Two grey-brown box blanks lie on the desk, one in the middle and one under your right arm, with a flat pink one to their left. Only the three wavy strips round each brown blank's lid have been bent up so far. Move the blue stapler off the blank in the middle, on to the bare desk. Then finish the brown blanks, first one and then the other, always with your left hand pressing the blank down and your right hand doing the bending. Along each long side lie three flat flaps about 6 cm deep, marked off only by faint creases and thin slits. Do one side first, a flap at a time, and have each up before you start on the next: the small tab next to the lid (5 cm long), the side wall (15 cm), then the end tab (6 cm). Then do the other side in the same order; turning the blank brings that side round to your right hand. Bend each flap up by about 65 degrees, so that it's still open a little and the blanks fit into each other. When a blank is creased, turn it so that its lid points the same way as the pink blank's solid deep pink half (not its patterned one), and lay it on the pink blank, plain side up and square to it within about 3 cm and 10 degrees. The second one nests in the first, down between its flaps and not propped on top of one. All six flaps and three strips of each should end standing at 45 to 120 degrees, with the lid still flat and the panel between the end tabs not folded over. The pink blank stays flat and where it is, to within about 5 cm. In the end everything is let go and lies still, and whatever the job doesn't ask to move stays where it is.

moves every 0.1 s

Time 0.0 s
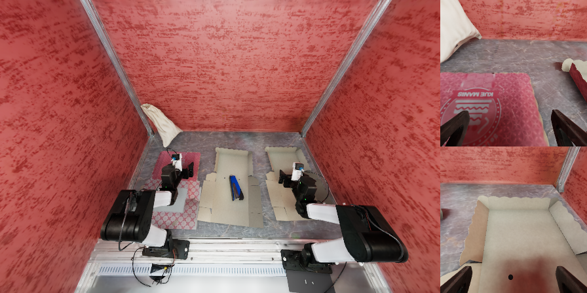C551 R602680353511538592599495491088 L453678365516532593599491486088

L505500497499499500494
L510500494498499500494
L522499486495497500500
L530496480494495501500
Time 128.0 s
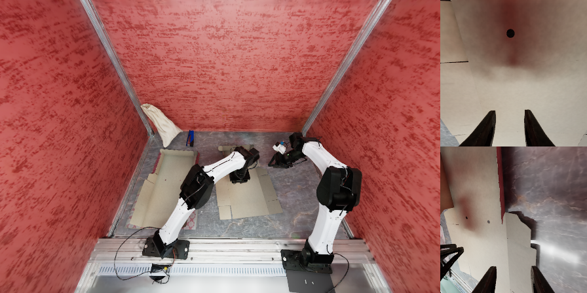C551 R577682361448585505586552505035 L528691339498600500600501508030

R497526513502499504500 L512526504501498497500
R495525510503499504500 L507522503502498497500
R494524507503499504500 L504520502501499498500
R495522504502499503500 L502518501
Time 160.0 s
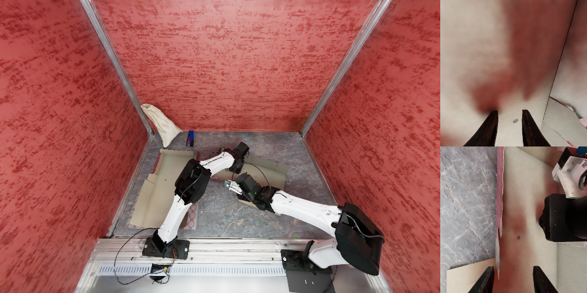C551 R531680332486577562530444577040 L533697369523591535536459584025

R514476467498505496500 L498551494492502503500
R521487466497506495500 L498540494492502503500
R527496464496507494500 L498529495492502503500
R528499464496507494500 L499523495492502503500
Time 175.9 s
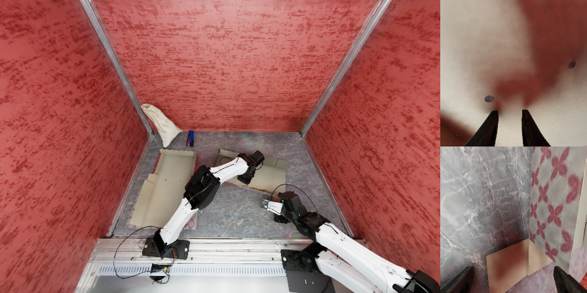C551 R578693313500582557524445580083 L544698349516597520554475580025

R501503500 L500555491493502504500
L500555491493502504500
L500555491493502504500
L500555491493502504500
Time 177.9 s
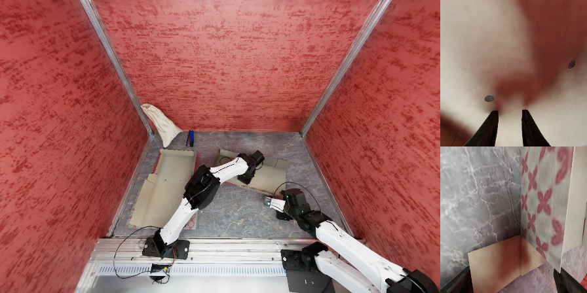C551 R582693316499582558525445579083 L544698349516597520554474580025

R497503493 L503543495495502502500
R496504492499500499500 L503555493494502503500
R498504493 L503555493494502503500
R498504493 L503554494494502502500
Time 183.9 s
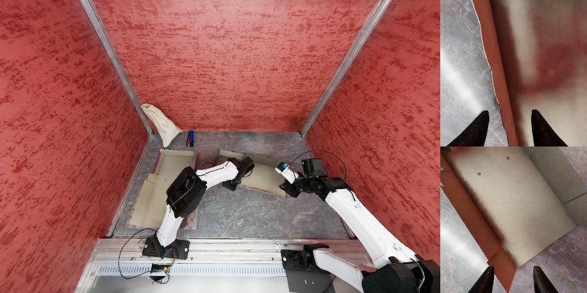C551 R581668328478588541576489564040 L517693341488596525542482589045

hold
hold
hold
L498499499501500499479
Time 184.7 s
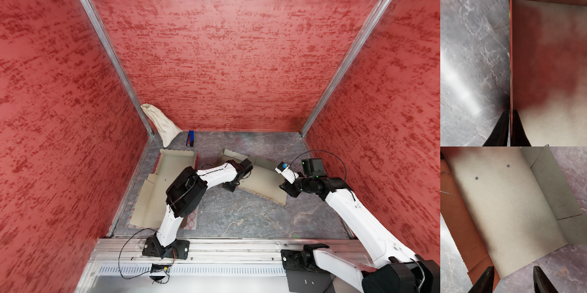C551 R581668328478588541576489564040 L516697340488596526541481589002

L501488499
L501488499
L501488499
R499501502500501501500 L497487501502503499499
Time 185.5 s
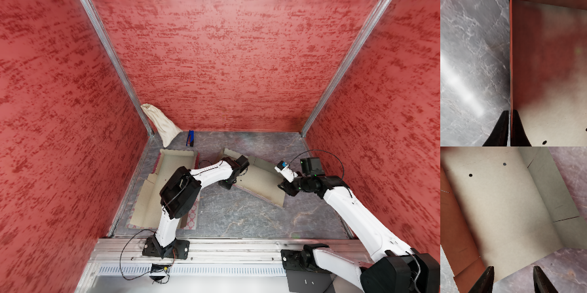C551 R580670330475589539579496561040 L511692343490596527548481586002

R484503516494516519500 L474496521497526502499
R483503517493518521509 L477497523498530501499
R482502518493519522509 L481498524498532501499
R482502518493519522505 L484499523498533501499
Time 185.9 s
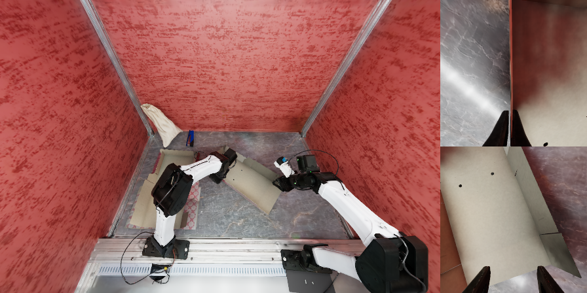C551 R576672334466586537587515546049 L500692349492597524567487573002

R481501519493519522500 L487499523498534501499
R479501518494518521500 L490499523499534500499
R477501517494516519500 L492499524499534500499
R474504513496513515500 L495500524500533499499
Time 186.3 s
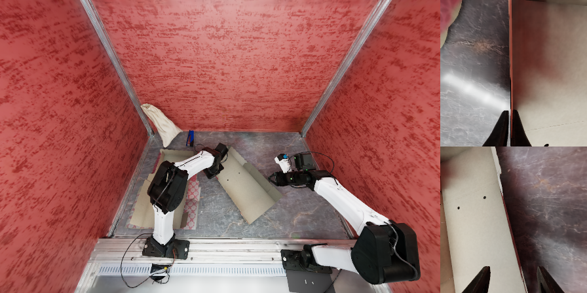C551 R571674339457582538590534528049 L493692355497598522585491552002

R469508509497509512500 L498501524501532499499
R468515504498506508500 L501505520501527499499
R470524499498504505500 L503508516501522499499
R481521498498503503500 L506508512500515498499
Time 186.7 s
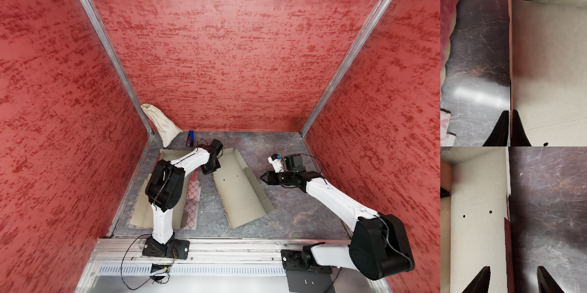C551 R561677340452579538588541524049 L491691359502598522594491531002

R487522499499503501500 L507508510500510498499
R491520501501503500500 L508507509501506498499
R490523498 L507507508501504498499
R492520497 L507507508501503498499
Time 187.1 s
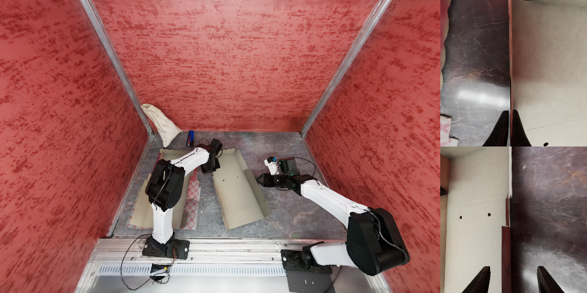C551 R558683340452579538588542523049 L491691359504598522596491527002

R494516498 L507507508501502498499
R495514499 L506506507
R495516497 L504503505
R496517496 L503500504
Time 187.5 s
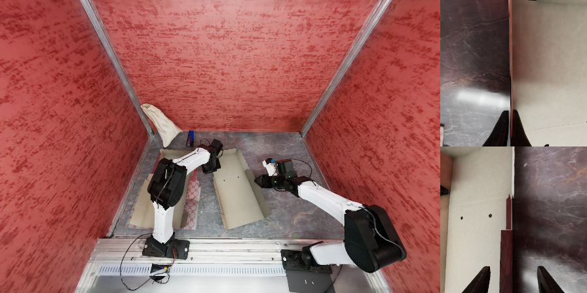C551 R556685340452579539588542523049 L492693360505598521596490525002

R496516496 L502498503
R496515496 L500498502
R496514496 L500499502
R498512496
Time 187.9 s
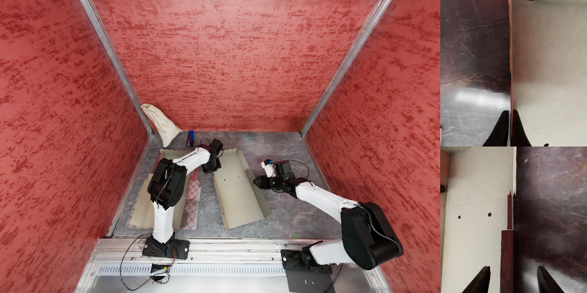C551 R555687340452578539588542523049 L493693361506597522596489524002

R499510496
R500509496
R500509495
R500509494
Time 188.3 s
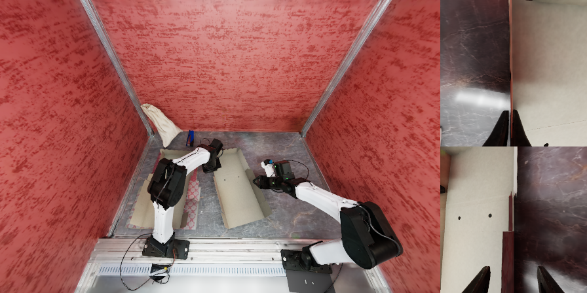C551 R555688340452578540588542523049 L493693361506597522596489524002

R500510494
R500508495
R500504498
hold
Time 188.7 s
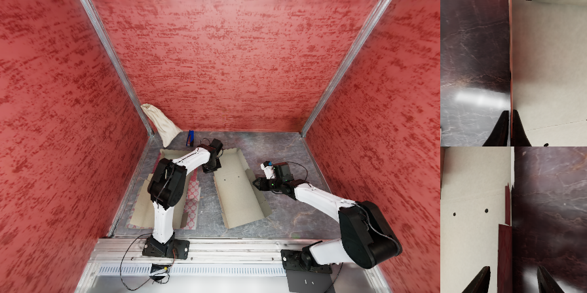C551 R555690339453579539588542522049 L493693361506597522596489524002

hold
hold
hold
hold
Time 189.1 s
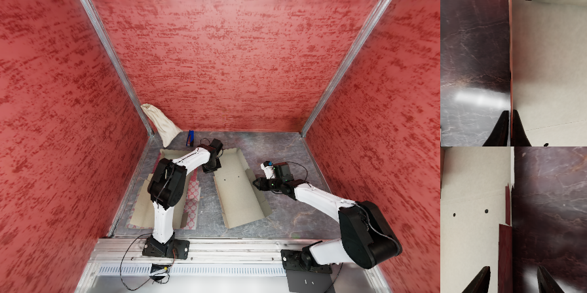C551 R555690339453579539588541522049 L493693361506597522596489525002

R499500498500499500475
R498500496500499500475
R498500497500499500462
R498498498500499500475
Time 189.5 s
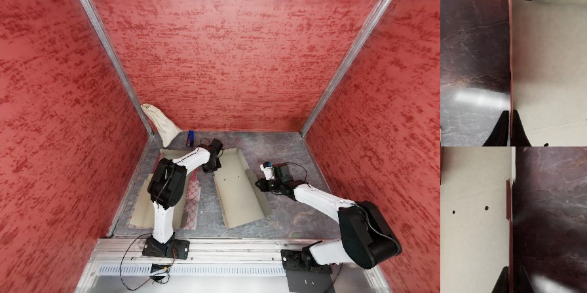C551 R554691338453580538588541522005 L493693361506597522596489525002

R500497500501500501492
R500497501
R500497501
R500497501
R500493501 L499497499
R499490500 L498494499
R496479500 L495484500500501500499
R492468500 L491474500
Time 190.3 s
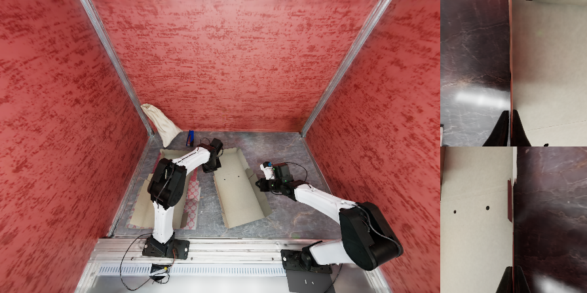C551 R554689338453579539588542522002 L492692361505597522596489524002

R483456499500502500499 L483461500500502500499
R475449498 L476452500500503500499
R465451494498504500499 L467446499501504499499
R460455491497506500499 L463444498501505498499
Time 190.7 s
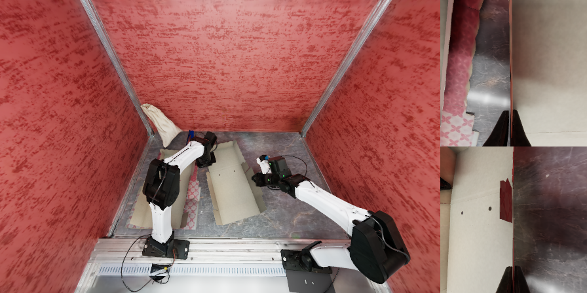C551 R544674339453578542588541523002 L483682363503598521597492523002

R458466488496507500499 L462453496501506498499
R461475488495507500499 L465463496501506497499
R467483489495507499499 L471471497501506496499
R466491491495507499499 L471476499502506496499
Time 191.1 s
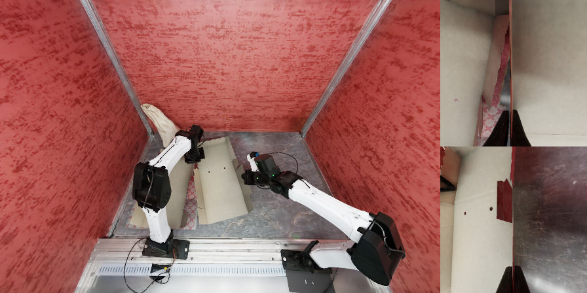C551 R531665337453577544588542521002 L471674363503598519598493520002

R465496492495507498499 L470478501503506496499
R465497493496507498499 L470479501503506496499
R463497493496507498499 L469480502504506496499
R462498493497508498499 L469482503505506496499
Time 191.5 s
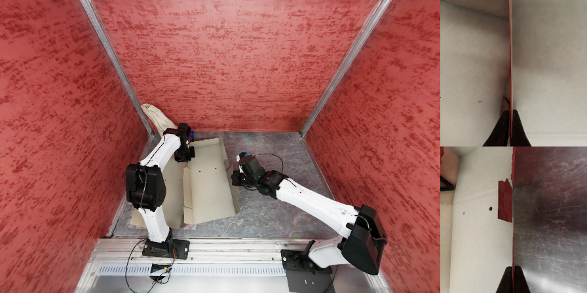C551 R517663334456578545590542516002 L458672364505599516598492515002

R464499494497507499499 L470482503505506497499
R463499494497507499499 L470483503505506497499
R463499494497507499499 L470483504506507497499
R463499494498507498499 L471484505506507497499
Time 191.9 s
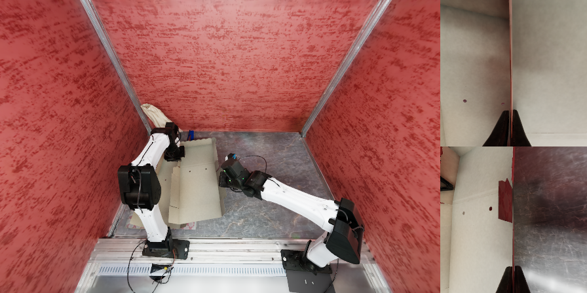C551 R503663332457578546590542512002 L445671364506599516599492511002

R462500494498507498499 L470485505505507496499
R462500494498508498499 L471486505505507496499
R464501494498507498499 L473489505504507496499
R464501493498507498499 L473495504503507496499
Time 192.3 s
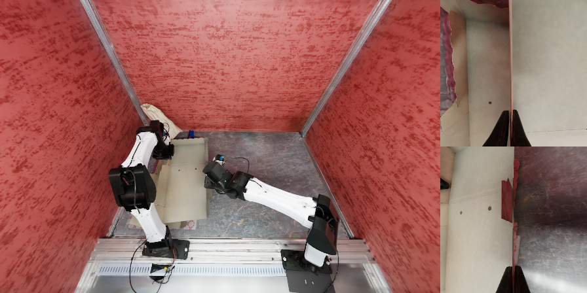C551 R490662331459578548590543508002 L434668365506598519599492508002

R464501493498507498499 L473498504502507496499
R466501494498507497499 L476499504501507496499
R466502494499507497499 L476498504501507496499
R466502493499507497499 L476498504501507495499
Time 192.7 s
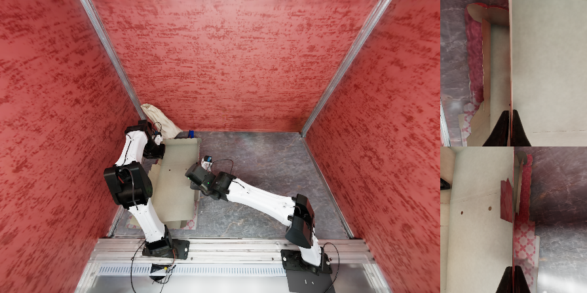C551 R475662330461578549590543503002 L420668366507598519600493503002

R475503494499506497499 L484498503501506495499
R478504494498506498499 L486499502501506495499
R481505493498506499499 L489499502501506494499
R487504495499505499499 L494499502502505495499
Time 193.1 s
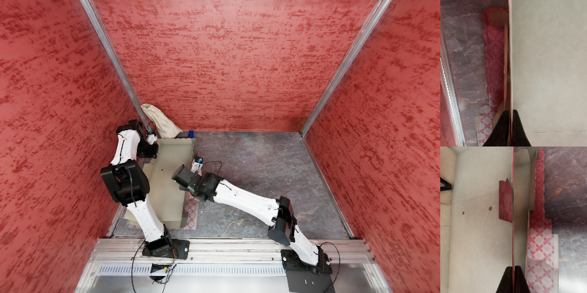C551 R465661328461577550589545500002 L412668367507598519600493499002

R490509495499504499499 L496502501501504494499
R493511496499504498499 L499504501501504495499
R495515498500504497499 L501509502501503495499
R498519499500503496499 L503512502501503495499
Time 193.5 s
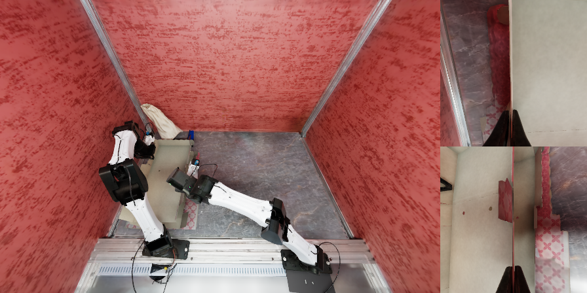C551 R461663327461577550589546498002 L409670366509598518600492497002

R501517500500503496499 L506511502502502495499
R502517500501502496499 L507513503502502496499
R502518501501502495499 L507513503502502496499
R502519501501502495499 L507512503502502496499
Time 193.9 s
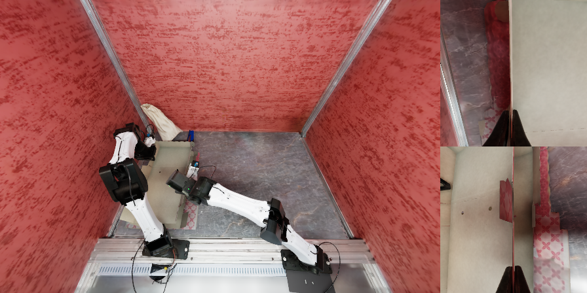C551 R461666327463578550589545497002 L409673366509598517600491497002

R502516501501502495499 L506511503502502496499
R502516501501502495499 L506510503502502496499
R502516501501502495499 L506509503502502497499
R502513501501502496499 L506508503502502497499
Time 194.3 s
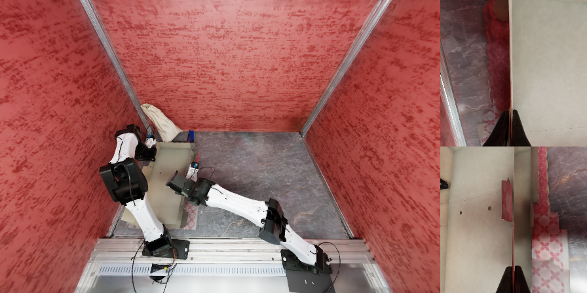C551 R461669327464579550590543497002 L409675366510598517600491497002

R502510501501502496499 L506506503502502497499
R503508501501502497499 L506504503502502497499
R503508501501502497499 L506504503502501497499
R503507501501501497499 L506504502502501497499
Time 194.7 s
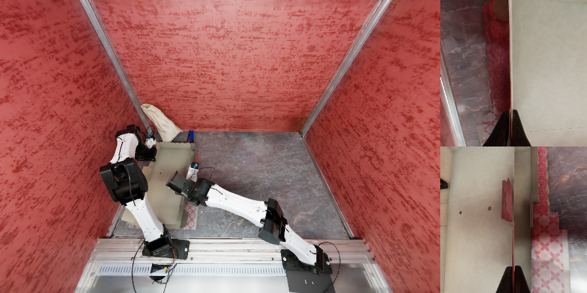C551 R461669327464579550590543497002 L409676366510598518600491496002

R503507501501501497499 L506504502502501496499
R503507501501501497499 L506502502502501497499
R503507501501501497499 L506499501501501497499
R502506500 L504499500
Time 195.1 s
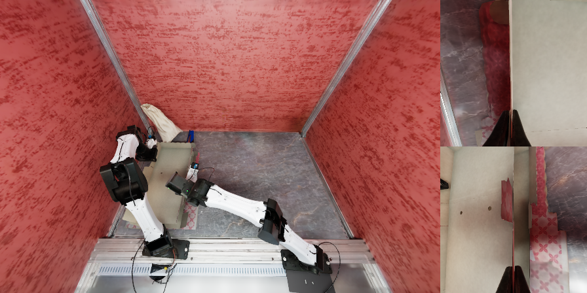C551 R461670327466579551591542496002 L409677367512597519599489495002

R502504500 L503498499
R501502500 L503499498
L502499498
L501499498
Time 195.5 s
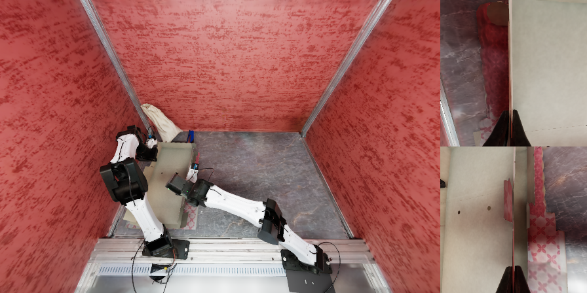C551 R462671327467579552591540496002 L410677367513597520599488495002

L501499498
L501499498
L500499498
L500499498
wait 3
R500500500 L500500499
R501501499 L501500499
R502504497 L502503497
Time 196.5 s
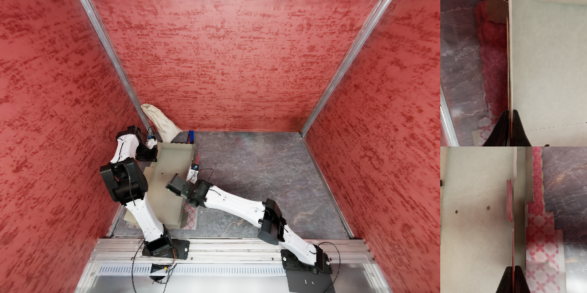C551 R462673326468580551592539496002 L410677367513597519599487495002

R503503496 L504505496
R504500496 L504509496
R503494498501501504499 L502508499503501502499
R502489501502501505499 L499506503505501503499
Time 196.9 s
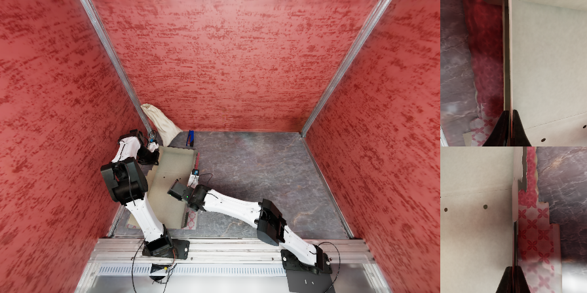C551 R463683324471582549593535496002 L412682364515598515599485498002

R501485502502501506499 L498504504505502503499
R500483503502502506499 L498502505505502503499
R500483503502501506499 L498502505505502503499
R501484502502501505499 L498503505504502503499
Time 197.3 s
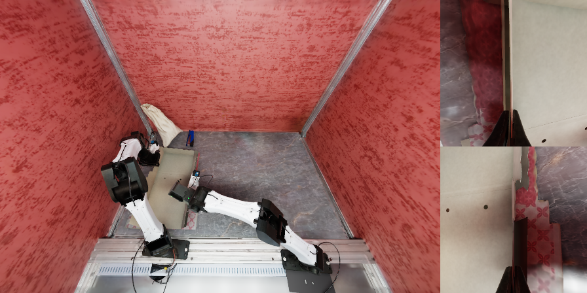C551 R463684324470582550593536496002 L412684364515598516599485497002

R501486502502501505499 L498503504504501503499
R501485502502501504499 L498502504503501503499
R501485502502501504499 L498503503503501502499
R501486502501501503499 L499504503503501502499
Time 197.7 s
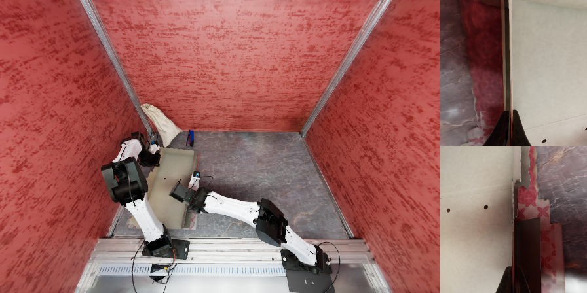C551 R463686325469581550592538496002 L412686365514597518599486496002

R501485502501501503499 L499503502502501502499
R502484501501501503499 L499502502
R502485501 L499502502
R502485501 L499501502
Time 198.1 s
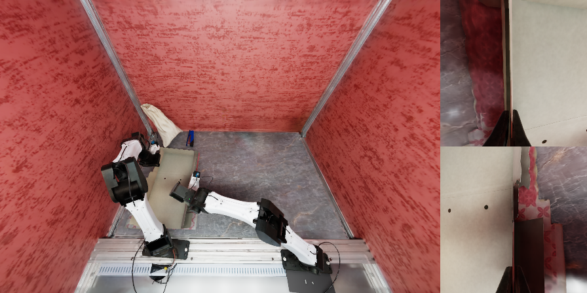C551 R463686325469581550592538496002 L412686365514597518599486496002

R502484501 L499501501
R502484501 L499501501
R502484501 L499501501
R502486501
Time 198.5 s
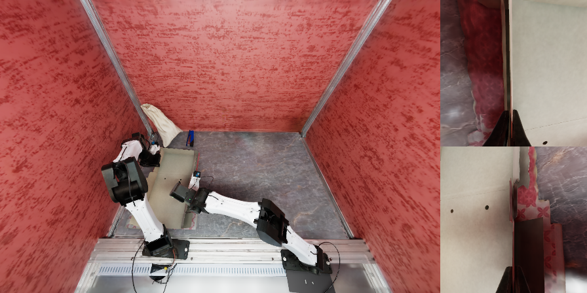C551 R463685324468580551592539496002 L412687365514597518599487496002

R501488501 L499499501
R500491502 L499498501
R500496502 L499498501
L499498501
